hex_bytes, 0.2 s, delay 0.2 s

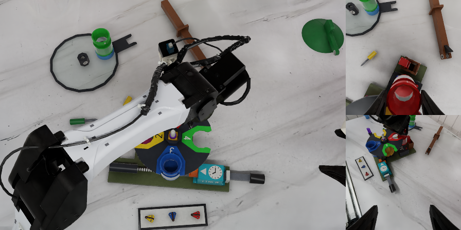R 292 631 212, -67 62 41, 51 -1 86, 72. L 13 725 369, -18 84 52, 94 -1 35, 44. Camera 853, 1 91 41, 100 -1 0

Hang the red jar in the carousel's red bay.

8008008008008008003797D07E77E9800800800FFF
